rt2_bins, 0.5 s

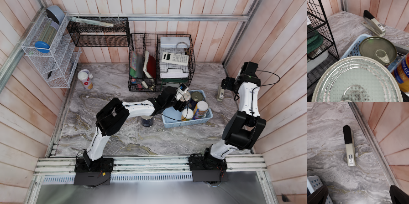R 363 -470 198, 50 -25 -83, -43 -90 1, 86. L 352 -191 121, 52 -73 -45, -82 -58 0, 83. Camera -189 0 948, 53 -2 -85, -2 -100 1

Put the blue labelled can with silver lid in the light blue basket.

0 128 128 128 128 128 128 0 128 128 127 128 127 128 55
